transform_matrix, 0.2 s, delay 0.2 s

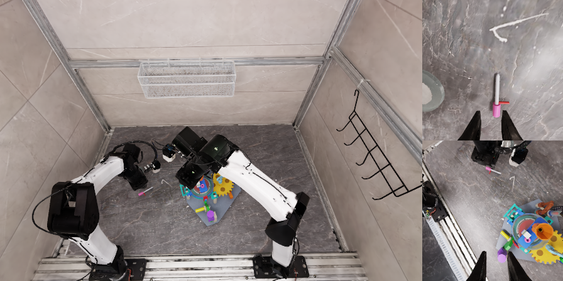R 227 41 291, 15 44 -88, 85 -52 -12, 24. L 329 268 58, 9 -7 -99, -80 -59 -3, 22. Camera -104 -50 896, 64 0 -77, -2 -100 -1
right matrix: 0.513 0.845 0.148 0.227 0.729 -0.521 0.444 0.041 0.452 -0.119 -0.884 0.291; gripper: 0.024
left matrix: 0.589 -0.804 0.086 0.329 -0.800 -0.595 -0.075 0.268 0.111 -0.025 -0.993 0.058; gripper: 0.022

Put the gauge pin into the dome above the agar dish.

right matrix: 0.513 0.845 0.148 0.227 0.730 -0.521 0.443 0.041 0.452 -0.119 -0.884 0.291
left matrix: 0.584 -0.809 0.068 0.324 -0.803 -0.588 -0.094 0.264 0.116 0.000 -0.993 0.057; gripper: 0.023
